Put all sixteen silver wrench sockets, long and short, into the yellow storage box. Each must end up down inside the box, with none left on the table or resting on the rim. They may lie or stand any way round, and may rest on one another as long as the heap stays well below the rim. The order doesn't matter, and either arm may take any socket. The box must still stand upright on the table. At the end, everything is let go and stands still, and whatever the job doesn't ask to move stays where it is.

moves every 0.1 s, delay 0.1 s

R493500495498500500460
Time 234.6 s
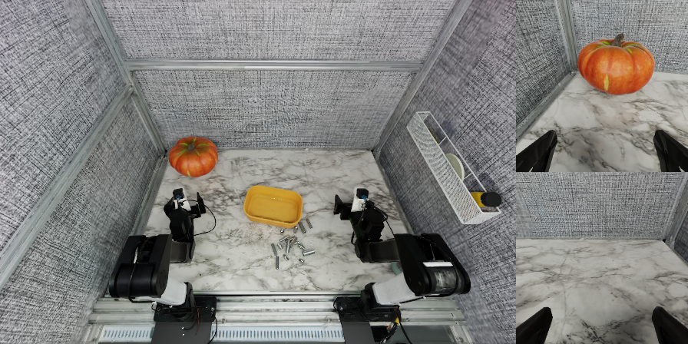C552 R597688370500519598600498500092 L435687368477518596597501523093

R487500490495500500460
R480499485493500501462
R480501482492502501482
R482508480488504501490
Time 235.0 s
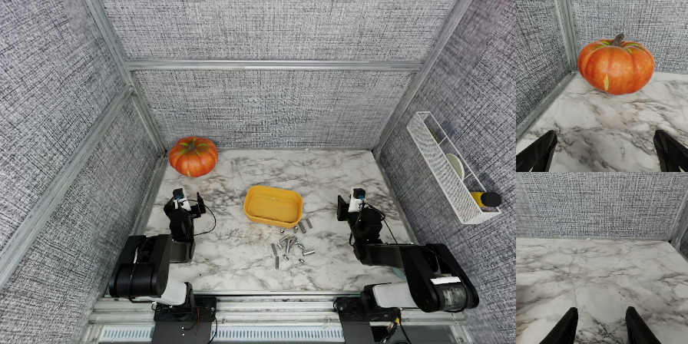C552 R592685368497520598600497503040 L435687368477518596597501523093

R484515478485505501500
R485516478484505501500
R485514479484506500500
R485511481484506500500
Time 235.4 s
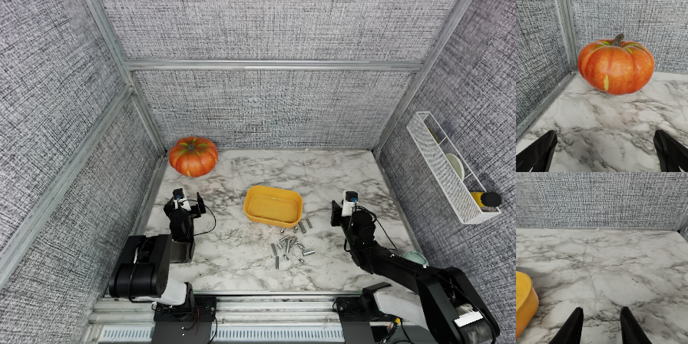C552 R583687360496532595600498504035 L435687368477518596597501523093

R484506481485507500500
R485505480485507500500
R485506479485507500500
R486507478484508500500
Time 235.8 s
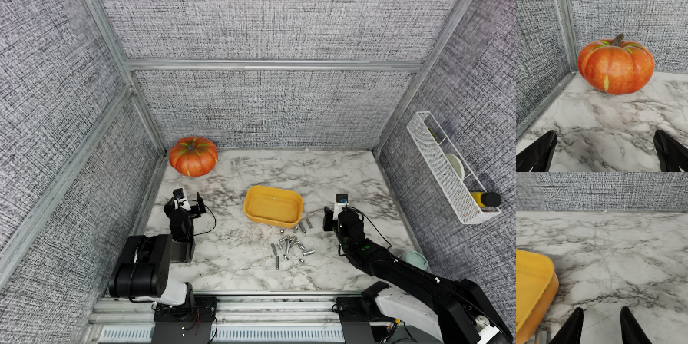C552 R575687355496543590600499504035 L435687368477518596597501523093

R485506477483508500500
R484505476483508500500
R483506475483508499500
R483510473481508499500
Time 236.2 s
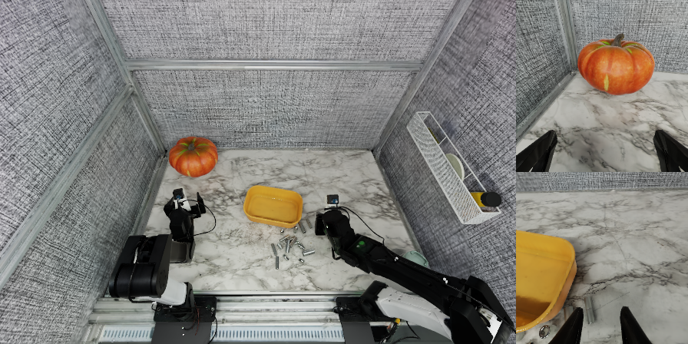C552 R565688348497557582600501503035 L435687368477518596597501523093

R482511471481508498500
R482510471481508498500
R481509470481508498500
R481509469481508498500
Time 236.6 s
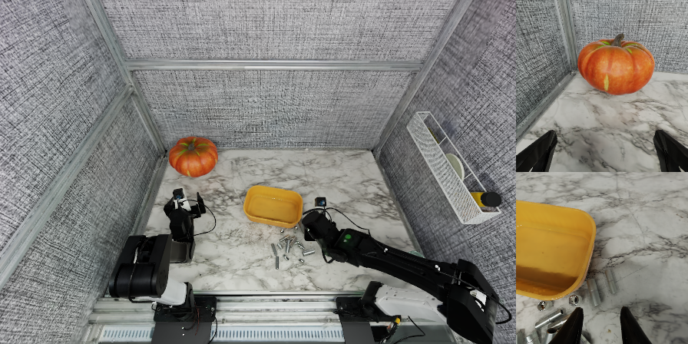C552 R556690341498570571600501501035 L435687368477518596597501523093

R479509468480507499500
R477511466479506499500
R475513465479506499500
R484510472484506498500
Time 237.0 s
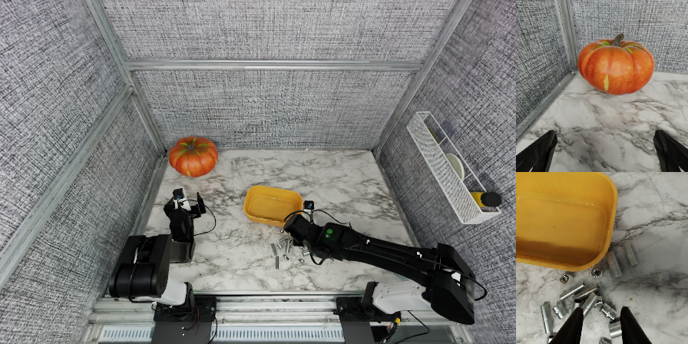C552 R546692333500582557600502498035 L435687368477518596597501523093

R484511472484505498500
R482511471483505498500
R482509474485504498500
R481511473486504498500
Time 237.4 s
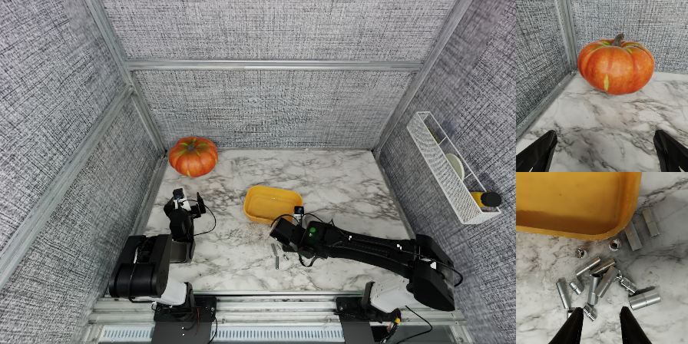C552 R538696326501590544600502495035 L435687368477518596597501523093

R485511474487504498500
R486511476488503498500
R488509479489503498500
R492507482491502497500
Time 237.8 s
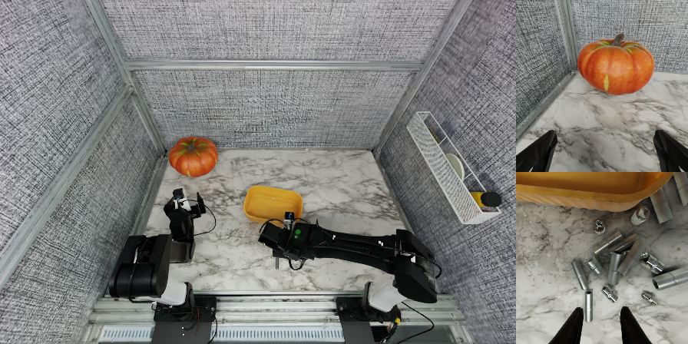C552 R531699320500594533600503493035 L435687368477518596597501523093

R493506485493502497500
R496506487495502497500
R497505488496502496500
R498504490496501496500
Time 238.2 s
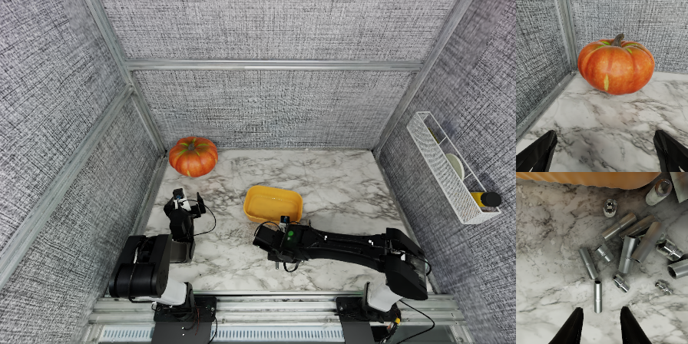C552 R527701316500596528600503492035 L435687368477518596597501523093

R497504491496501497500
R499504491496501497500
R500504491497501496500
R500502493498501496500
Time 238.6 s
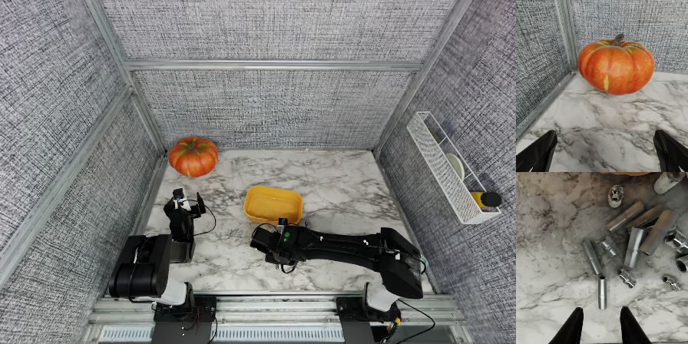C552 R525703314499597525600503492035 L435687368477518596597501523093

R501501494498501496500
R504500496499501496500
R505500496499500496500
R506500496499500496500
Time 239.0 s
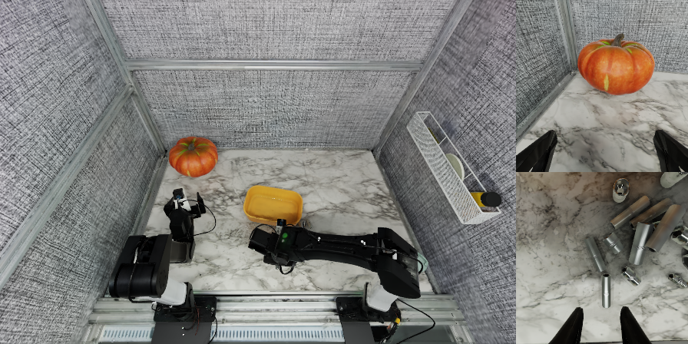C552 R524703314499597524600503491035 L435687368477518596597501523093

R506500496499500496500
R505500496499500496500
R503500498
R502500499
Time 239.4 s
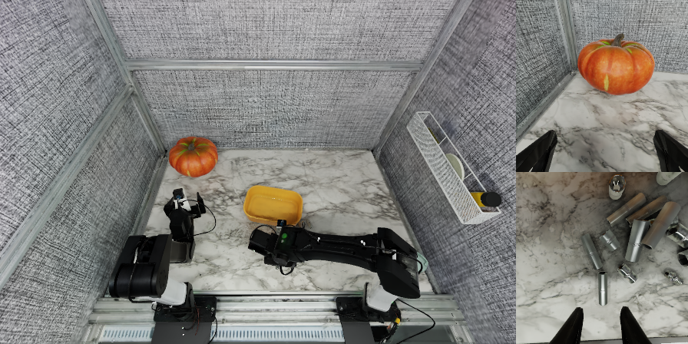C552 R525703313501597523600501491035 L435687368477518596597501523093

hold
hold
hold
hold
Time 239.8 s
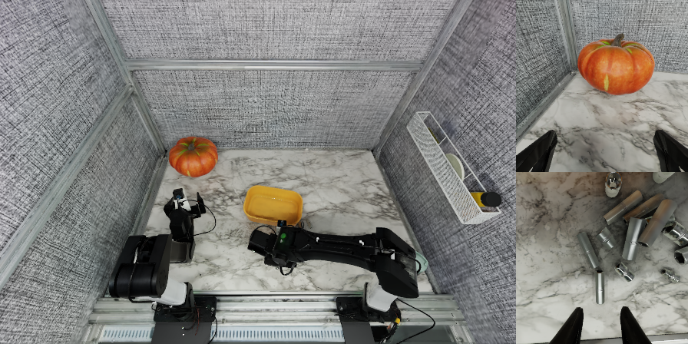C552 R525703312503597523600499491035 L435687368477518596597501523093

hold
R499505500
R497511499501501501500
R498519499
R499524499
R501526500
R500520501
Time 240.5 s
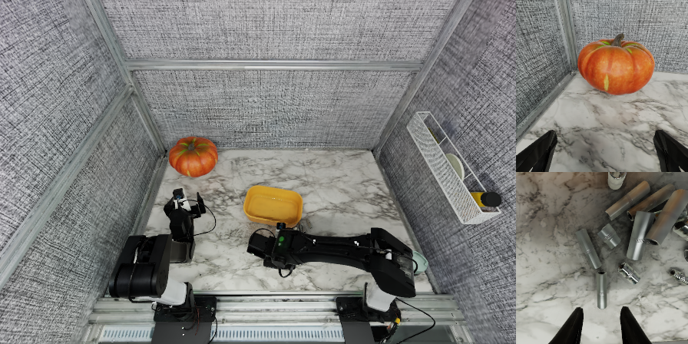C552 R525707312503597523600499491035 L435687368477518596597501523093

R499516501
R500514501
R501514501
R502515501
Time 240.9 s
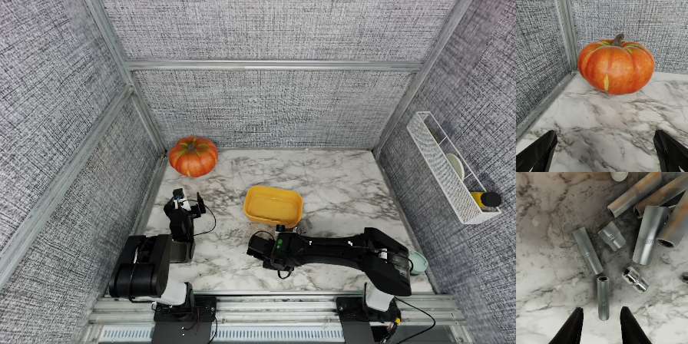C552 R524711312502597523600500490035 L435687368477518596597501523093

R502515501
R502515501
R503512500
R503509500
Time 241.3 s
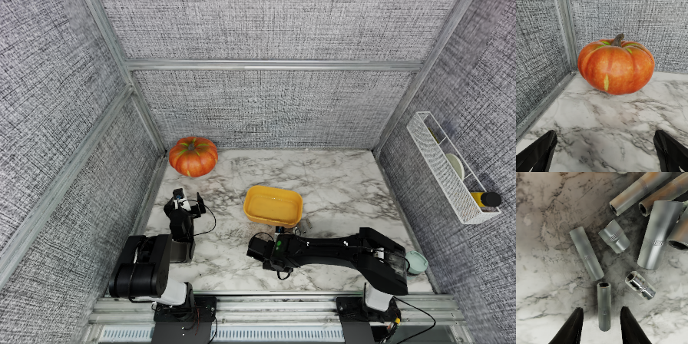C552 R524714312502597523600500490035 L435687368477518596597501523093

R503506500
R503506500
R504506500
R503505500
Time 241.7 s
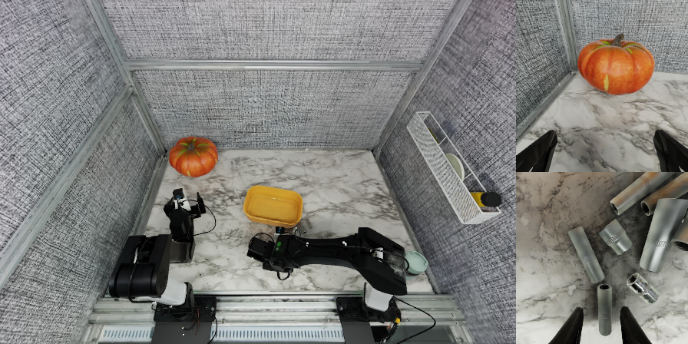C552 R524715312502597523600500490035 L435687368477518596597501523093

R502503500
hold
hold
hold
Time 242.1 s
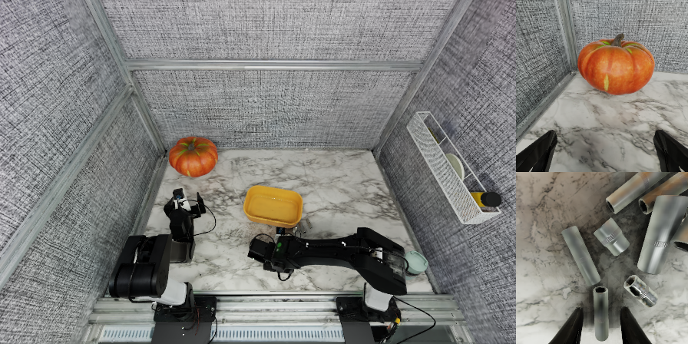C552 R525716312502597524600500490035 L435687368477518596597501523093

hold
R500500500500500500466
R500500500500500500466
R500500500500500500487
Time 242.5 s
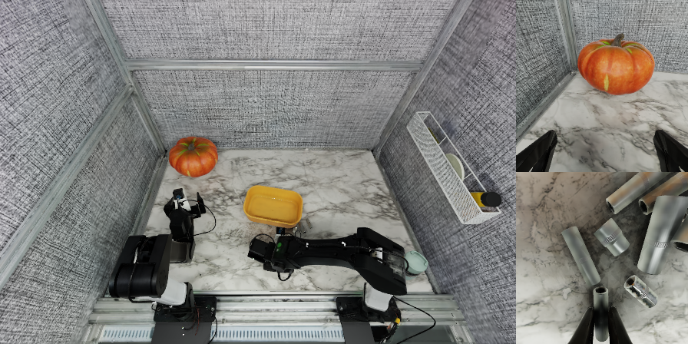C552 R525716312502597524600500490011 L435687368477518596597501523093

R500500500500500499490
R500500500500500499490
R500500500500500500490
R501490502
R501481505
R501466514502498500490
R500453523504496501490
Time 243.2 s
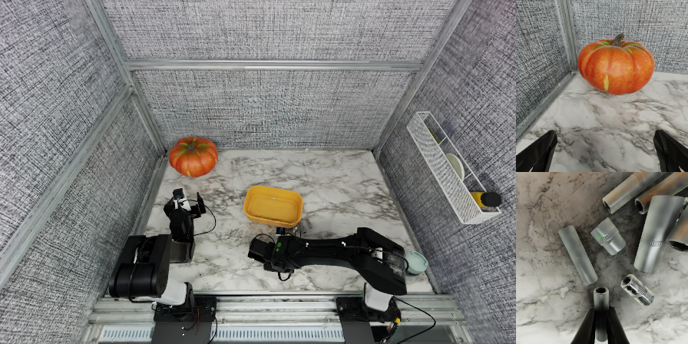C552 R525715312504597523600498491011 L435687368477518596597501523093

R501443536506494502490
R504438546508492502490
R506446548508491501490
R508457546508489500490
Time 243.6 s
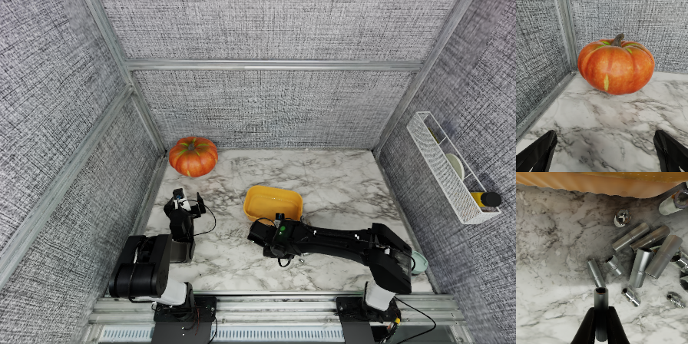C552 R524702323501596528600501493011 L435687368477518596597501523093

R508466542508489499490
R506472543508489500490
R502475547509489501490
R500479549509489502490
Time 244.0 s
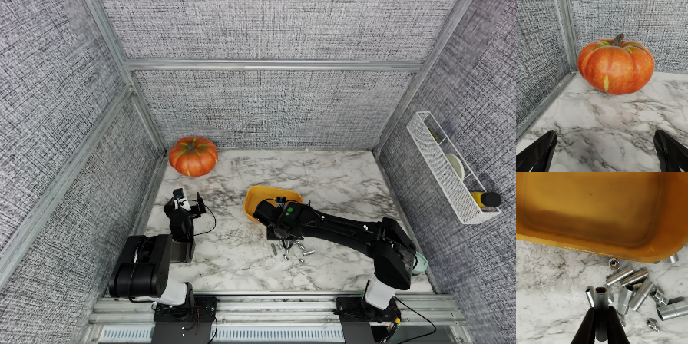C552 R527695335501594534600499500011 L435687368477518596597501523093

R499488550509489502490
R497497552509489502490
R496501552509489502490
R494506551510489503490
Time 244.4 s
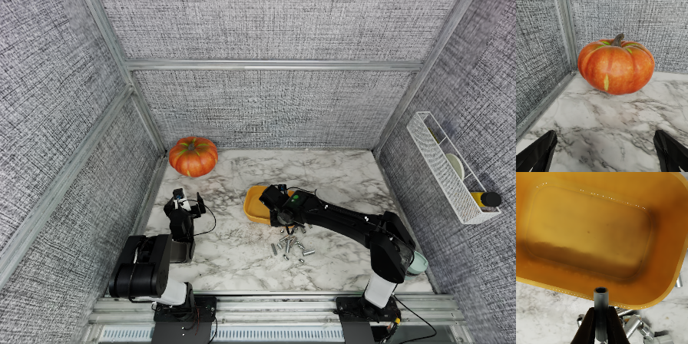C552 R530695348500592538600497507011 L435687368477518596597501523093

R493508550510489505490
R492510548511489505490
R493517542509490505490
R494521535508491504490
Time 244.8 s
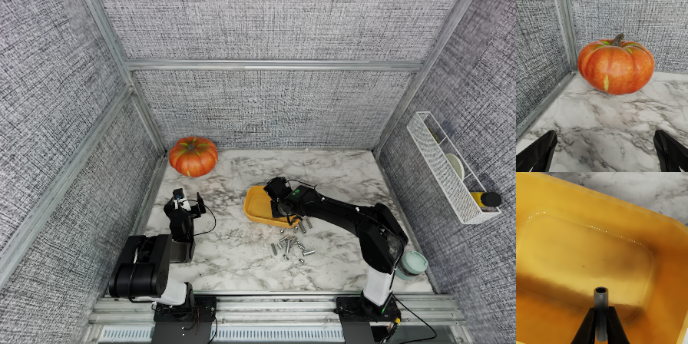C552 R531700361497590544599497514011 L435687368477518596597501523093

R493519530507492505490
R492513526507493505490
R491504522506494506490
R492502518505495506490
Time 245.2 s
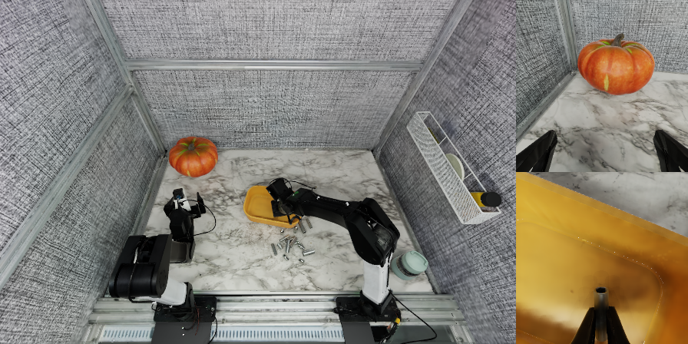C552 R531709368495588548598496519011 L435687368477518596597501523093

R493503515504496505490
R495505513503497504490
R496506512502497504490
R497505511502498504490
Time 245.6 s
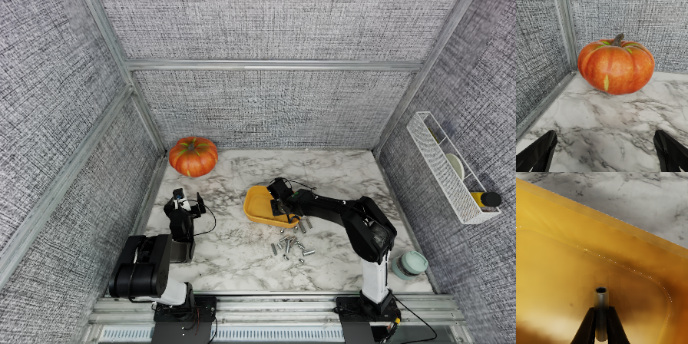C552 R531711370493587549598496521011 L435687368477518596597501523093

R497504511502498504490
R497504511503498504490
R497503510502498504490
R497501509502498504490
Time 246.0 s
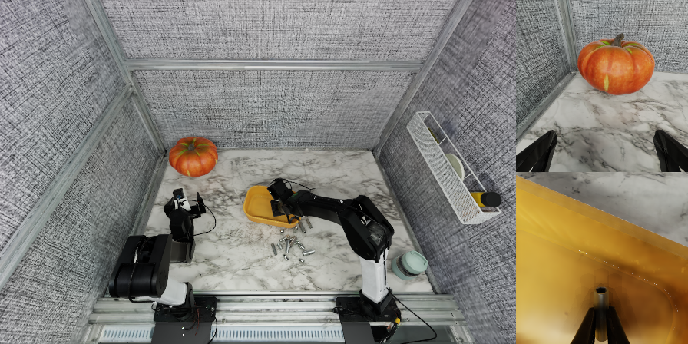C552 R531714371493587549598496521011 L435687368477518596597501523093

R496498509502498504490
R496498508502498504490
R497498507502498503490
R497498507501498503490
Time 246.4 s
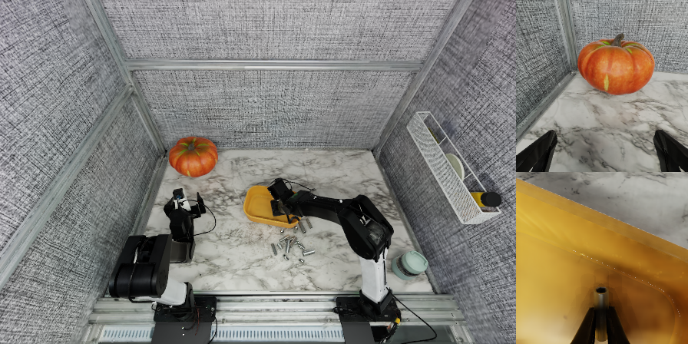C552 R531714372492586550598497521011 L435687368477518596597501523093

R498499505501498503490
R498499504
R498499502
R498499500
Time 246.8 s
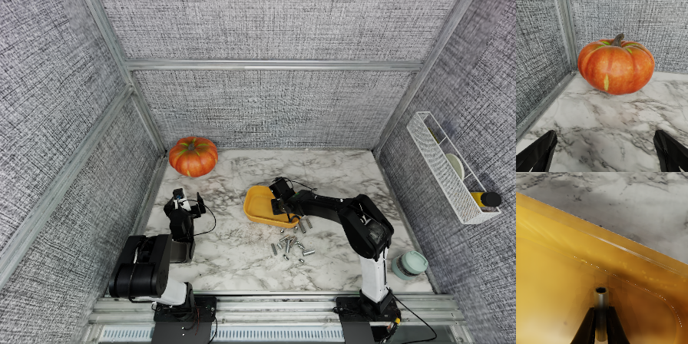C552 R530714374489586550597500522011 L435687368477518596597501523093

hold
hold
hold
R500490500500500499522
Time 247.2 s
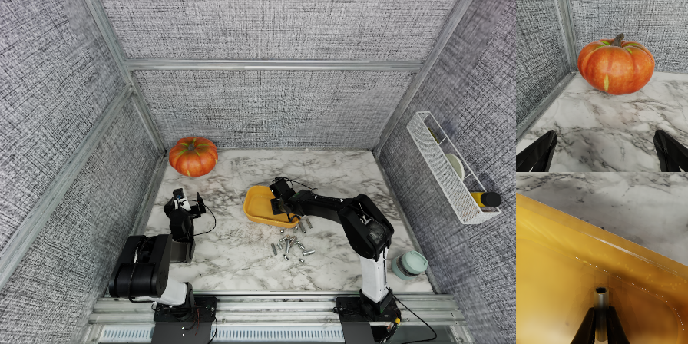C552 R530714374488586550597500523011 L435687368477518596597501523093

R500481500500500499522
R503465498499500499518
R505448497499499500500
R515439490499499501500
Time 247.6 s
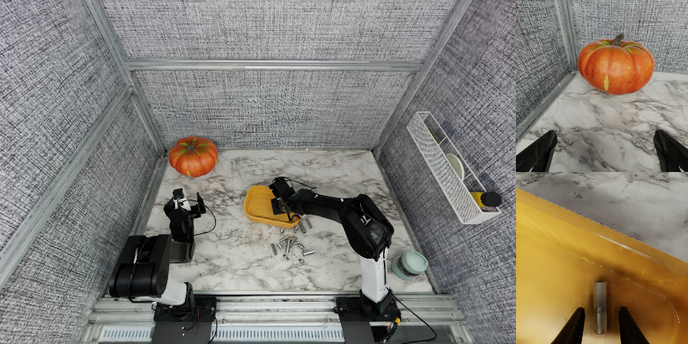C552 R531712373490587548597498523032 L435687368477518596597501523093

R524436484499499501500
R533447478498499500500
R537461473496498499500
R529480475495498498500
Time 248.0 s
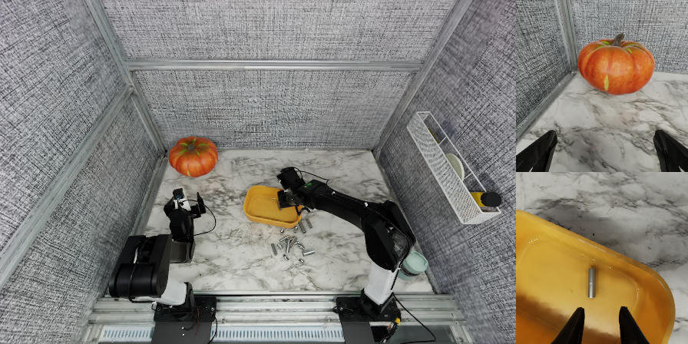C552 R537695370488586549597501523032 L435687368477518596597501523093

R530488473494498497500
R531489471495497498500
R527489475496498498500
R529488475497498499500
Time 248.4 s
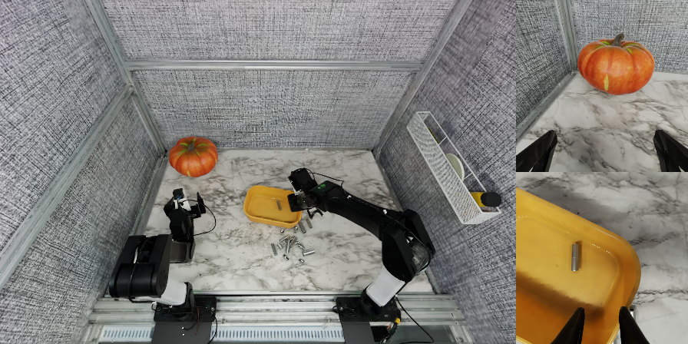C552 R546693363490589544597499525032 L435687368477518596597501523093

R529492475498497500500
R533504471496497499500
R532509473497498500500
R523516479497497500500
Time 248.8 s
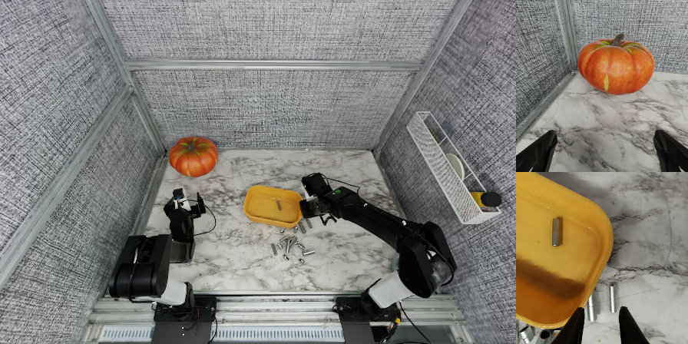C552 R556694356490591540597499526032 L435687368477518596597501523093

R516523484498497501500
R507525492500497501500
R501523497501497502500
R497518503502498502500
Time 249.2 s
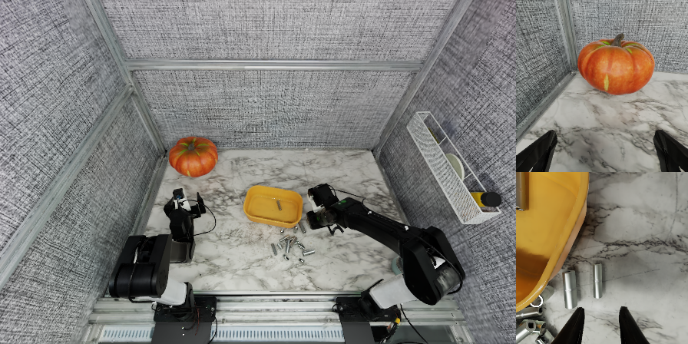C552 R563704349492593535596498527033 L435687368477518596597501523093

R496516505502498502500
R496515505
R497512504
R496509504
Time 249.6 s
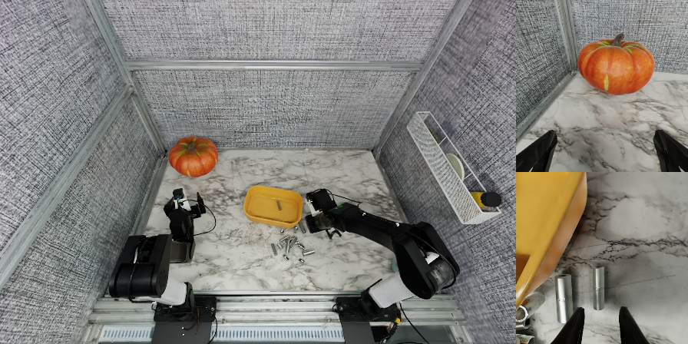C552 R562711349491593535596499529033 L435687368477518596597501523093

R496507503
R496507502
R497507501
R497508501
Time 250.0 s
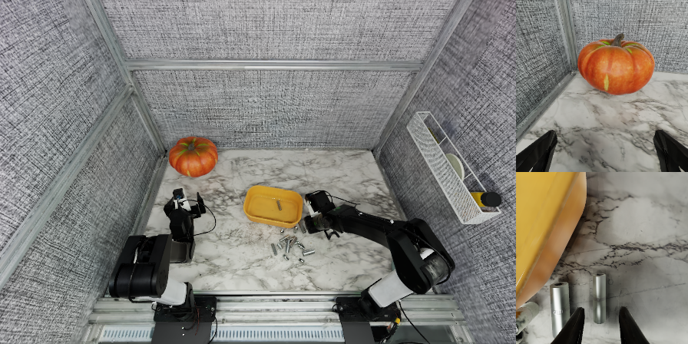C552 R562714350490593536596499529033 L435687368477518596597501523093

R497506501
R498503500
hold
R499499499
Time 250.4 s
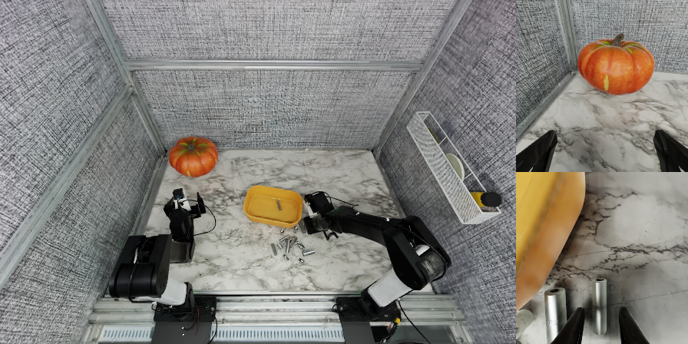C552 R562716351490593536596499529033 L435687368477518596597501523093

R499499499
R499499499
R499499499
hold
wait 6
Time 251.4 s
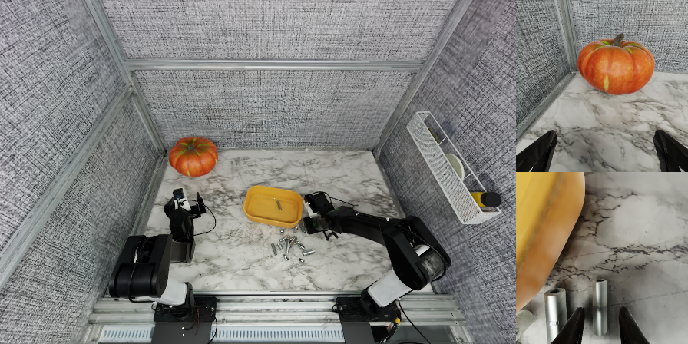C552 R562716351490593537596499529033 L435687368477518596597501523093

R499499499500500500468
R499499499500500500468
R499499500500500500487
R500499500500500500490
